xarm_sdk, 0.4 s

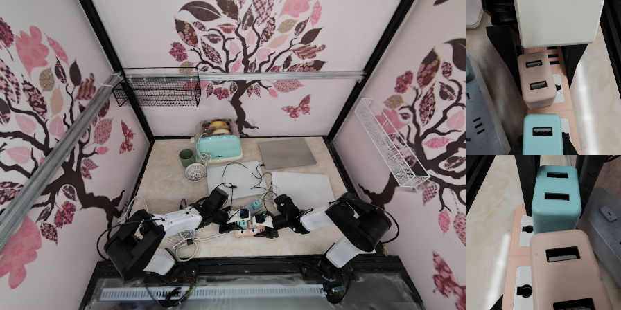R 162 -39 19, -6 83 -56, 100 6 -1, 54. L 167 32 59, -3 -72 -69, -100 4 0, 26. Camera -123 63 877, 64 -1 -77, -2 -100 -1
right.set_servo_cartesian([161.6, -38.6, 18.7, -179.2, -56.1, 92.9])
right.set_gripper_position(481)
left.set_servo_cartesian([167.2, 31.9, 59.4, -179.8, -46.5, -92.4])
left.set_gripper_position(230)

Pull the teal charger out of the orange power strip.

right.set_servo_cartesian([158.5, -45.7, 9.8, -177.0, -53.5, 90.0])
right.set_gripper_position(57)
left.set_servo_cartesian([170.3, 31.1, 63.7, -178.6, -47.0, -93.4])
left.set_gripper_position(0)
